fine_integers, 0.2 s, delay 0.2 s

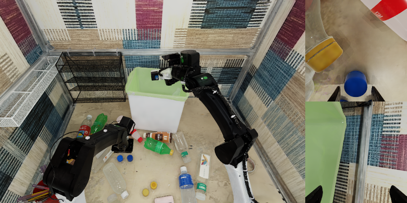R 578 -37 393, 86 43 -27, 26 8 96, 92. L 349 177 25, 20 -1 -98, -7 -100 0, 40. Camera -64 62 804, 70 -5 -71, -5 -100 1
57784,-3745,39322,11394,17707,13807,9227,34879,17676,2539,31167,-1167,3155,4027

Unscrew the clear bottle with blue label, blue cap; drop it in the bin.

57887,-3747,39514,11347,17631,13883,9278,34879,17677,2539,31167,-1167,3155,4133
